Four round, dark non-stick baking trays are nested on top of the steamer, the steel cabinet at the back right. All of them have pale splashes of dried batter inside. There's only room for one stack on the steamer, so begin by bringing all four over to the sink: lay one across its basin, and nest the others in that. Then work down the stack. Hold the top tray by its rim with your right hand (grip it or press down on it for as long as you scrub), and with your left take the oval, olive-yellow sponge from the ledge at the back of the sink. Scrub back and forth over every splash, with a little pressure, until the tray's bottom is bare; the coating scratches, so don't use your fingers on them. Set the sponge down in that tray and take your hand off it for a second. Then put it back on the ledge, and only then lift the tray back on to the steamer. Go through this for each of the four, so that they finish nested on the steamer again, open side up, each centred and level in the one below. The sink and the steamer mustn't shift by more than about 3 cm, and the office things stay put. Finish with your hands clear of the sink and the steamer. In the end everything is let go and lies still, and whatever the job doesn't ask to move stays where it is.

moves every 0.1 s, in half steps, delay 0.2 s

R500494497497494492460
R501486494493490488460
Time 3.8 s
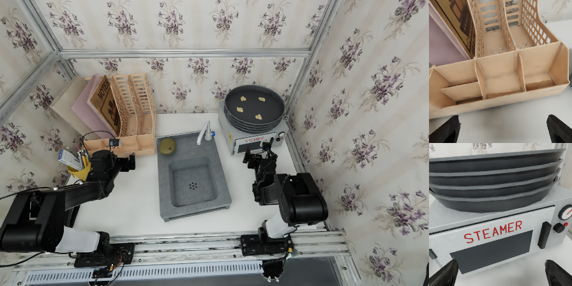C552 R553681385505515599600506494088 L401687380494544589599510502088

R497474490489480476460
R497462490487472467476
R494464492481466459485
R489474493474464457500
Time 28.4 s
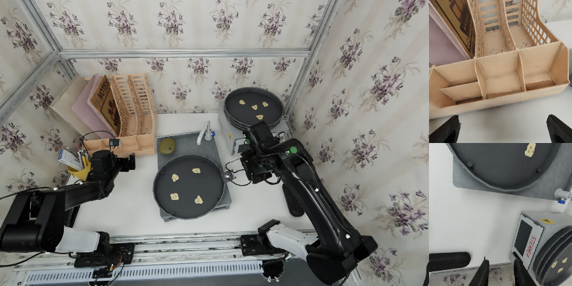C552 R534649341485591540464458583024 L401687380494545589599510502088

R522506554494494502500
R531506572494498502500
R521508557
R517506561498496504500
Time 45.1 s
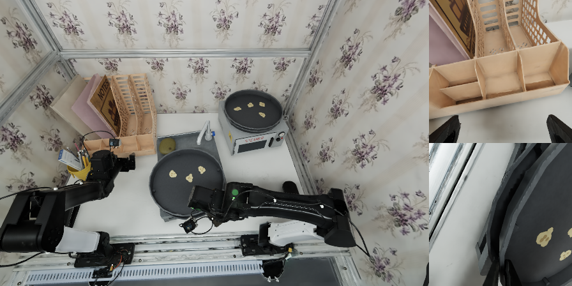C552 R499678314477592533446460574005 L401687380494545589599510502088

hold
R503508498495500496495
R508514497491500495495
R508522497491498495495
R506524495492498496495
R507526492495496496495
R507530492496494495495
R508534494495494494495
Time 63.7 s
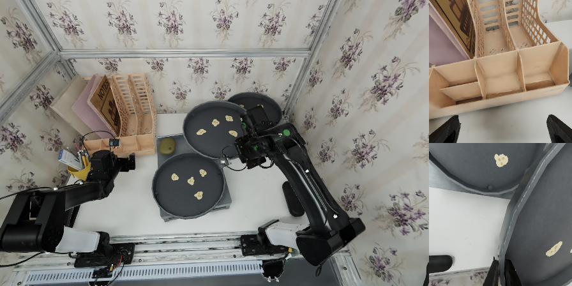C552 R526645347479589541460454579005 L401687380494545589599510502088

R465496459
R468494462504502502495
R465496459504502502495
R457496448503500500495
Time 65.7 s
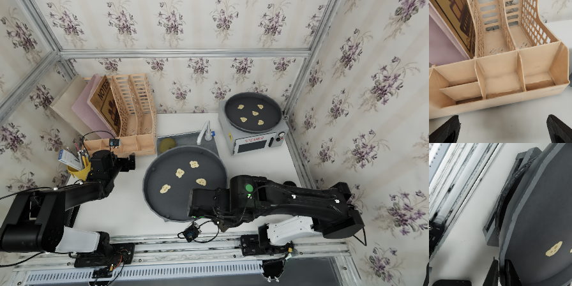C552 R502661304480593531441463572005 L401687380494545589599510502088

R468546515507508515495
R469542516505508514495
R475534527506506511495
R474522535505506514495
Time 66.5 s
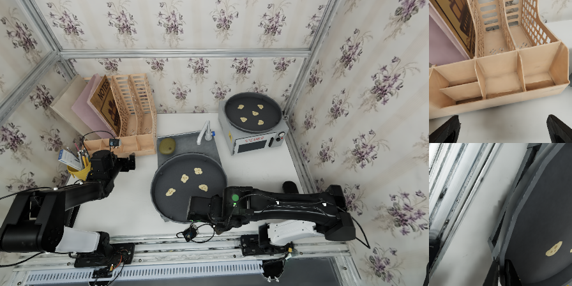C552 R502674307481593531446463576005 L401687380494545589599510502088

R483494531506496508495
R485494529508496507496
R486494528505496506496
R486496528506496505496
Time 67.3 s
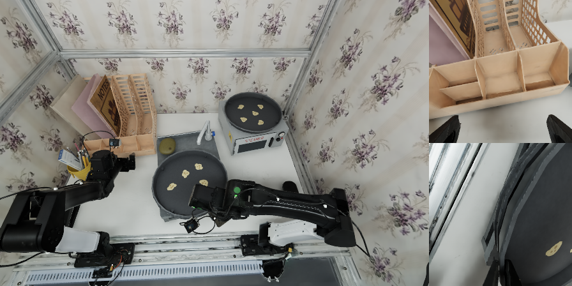C552 R502675312480593531446463575005 L401687380494545589599510502088

R483494513505498506495
R484494512506498505495
R486494511506500505495
R489496509505500504495
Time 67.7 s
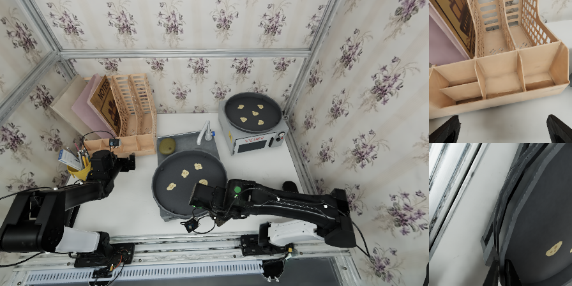C552 R501674313478592531446462575005 L401687380494545589599510502088

R493498508
R498498507
R499500506
hold
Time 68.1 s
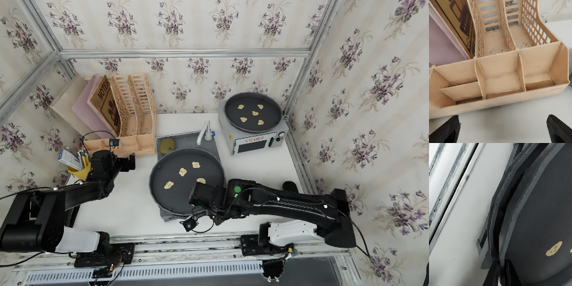C552 R500674314476592532446460574005 L401687380494545589599510502088

hold
hold
hold
hold
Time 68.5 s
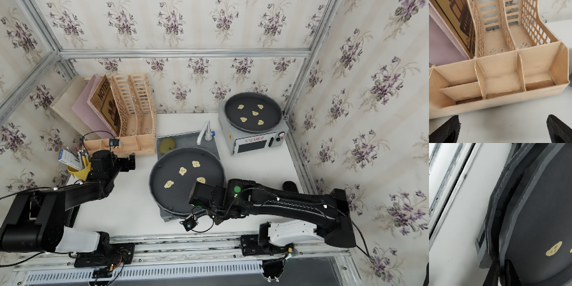C552 R500674314477591533446459574005 L401687380494545589599510502088

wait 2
R502506499497500500495
R504514499495500496495
R504520499495500496495
R504526495495498496495
R501526492493498498495
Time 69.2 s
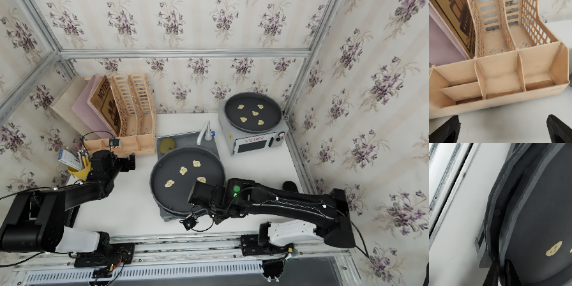C552 R500675315478592534447460575005 L401687380494545589599510502088

R501526492494498499495
R498524491494498499495
R498526491494498499495
R500522490493498501495
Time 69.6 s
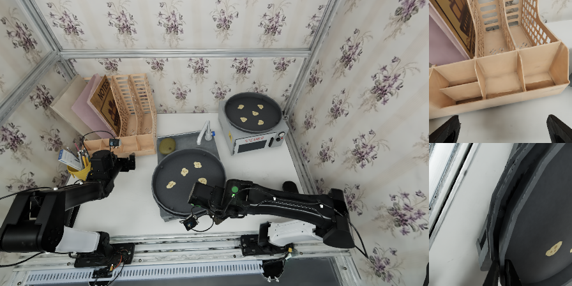C552 R500677315479592534446460574005 L401687380494545589599510502088

R501520489493498501495
R502516486492498499495
R502514486492498499495
R502514486490498500496
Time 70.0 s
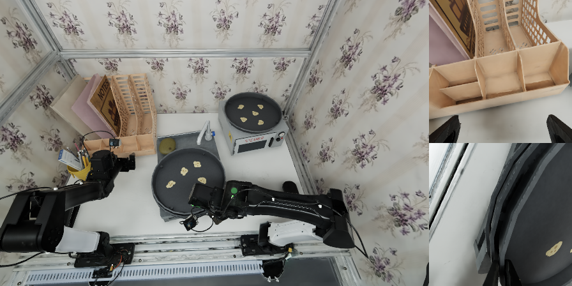C552 R500678316479591535446459574005 L401687380494545589599510502088

R503514485490498500496
R502512486492498499495
R502510486492498499495
R503508488492498499495
R503508488492498499495
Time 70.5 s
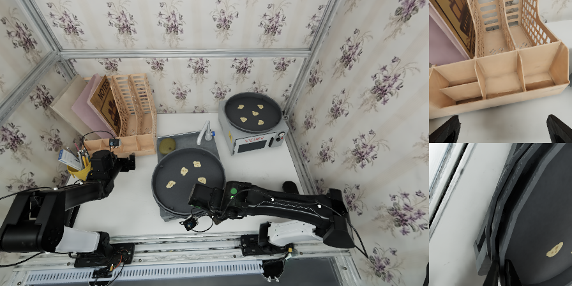C552 R500679316479591535446459573005 L401687380494545589599510502088

R503506488492498499495
R503504488492498499495
R505502494
R507500499
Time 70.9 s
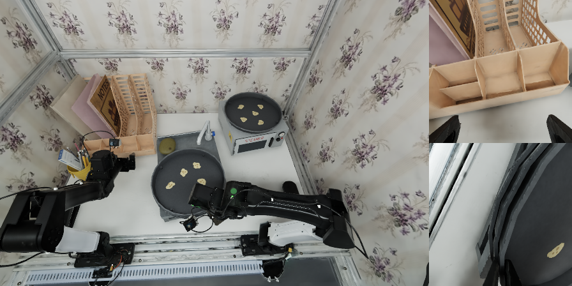C552 R500680314477592531446462575005 L401687380494545589599510502088

R507498499
R507498499
R507500499
R506500501
R506500501
R506498501
R504498502
R504498502
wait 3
R501498502502502499520
R501498502502502499520
R501498502503500500516
R491494507504502505500
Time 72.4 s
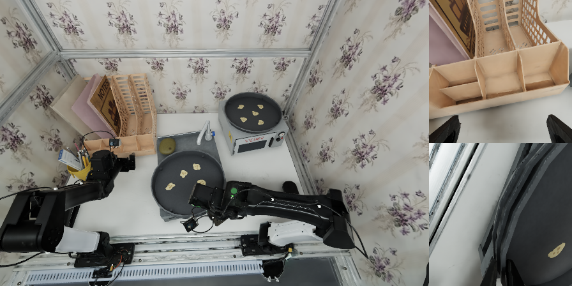C552 R502681314481594529445465576024 L401687380494545589599510502088

R489494509505502506500
R489494509505502506500
R496470501505502506500
R502448493504502505500
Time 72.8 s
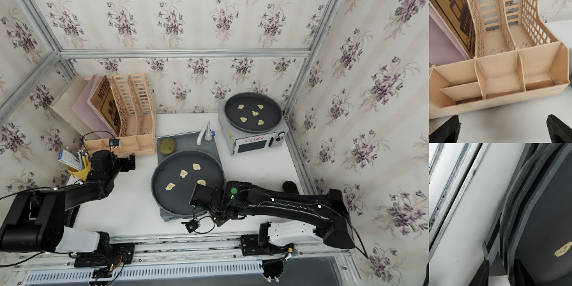C552 R502681314481594529445465575024 L401687380494545589599510502088

R533428520504508505500
R567424547503514500500
R586444562501516494500
R584462559500510490500
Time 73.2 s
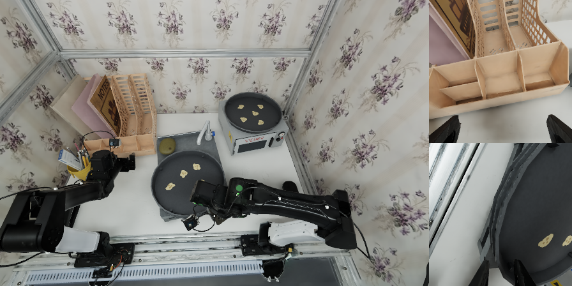C552 R503670317476591533451459577024 L401687380494545589599510502088

R571476549497502487500
R546490530496496488500
R542486531497494492500
R544482537496496495500
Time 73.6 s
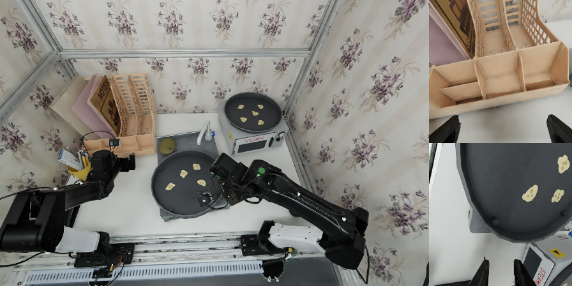C552 R516664328482591537460459582024 L401687380494545589599510502088

R552476551496500495500
R535482536
R530490535496494495500
R533496543494496495500
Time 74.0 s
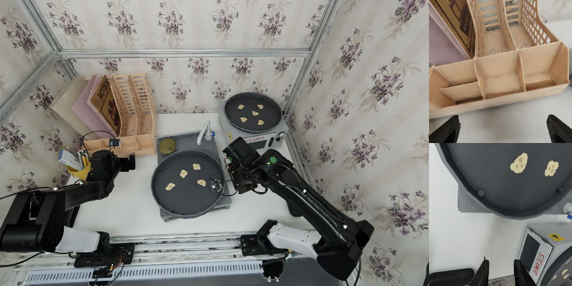C552 R524659336484591539465458584024 L401687380494545589599510502088

R543492558495502496500
R529494544
R523498546496496498500
R525500554497496500500
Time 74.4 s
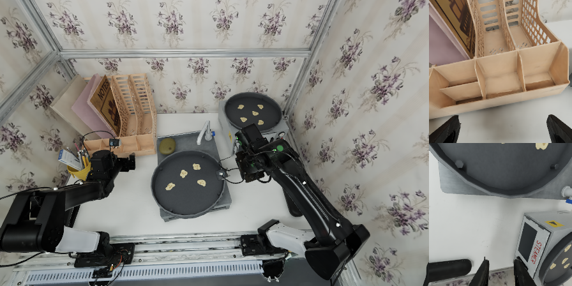C552 R531657344488591539469459586024 L401687380494545589599510502088

R534500573498502501500
R523502556
R520502558500498503500
R522500564501498502500
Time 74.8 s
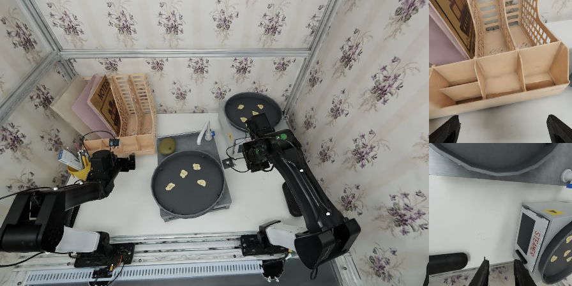C552 R537657353490592538472461588024 L401687380494545589599510502088

R531500582501504502500
R522502564
R521502562501500502500
R524502567501502502500
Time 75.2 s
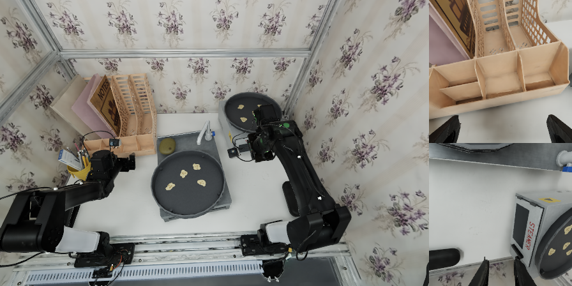C552 R542657363492592538476461589024 L401687380494545589599510502088

R535500581500506503500
R525506564
R523508563500502503500
R526506563500502503500
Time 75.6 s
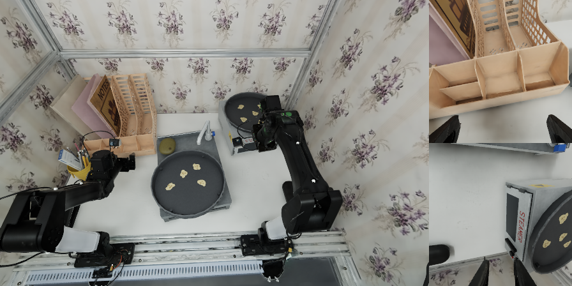C552 R548656374494592539481460590024 L401687380494545589599510502088

R533504575501506502500
R529508564
R521512552498502501500
R519510544498502501500
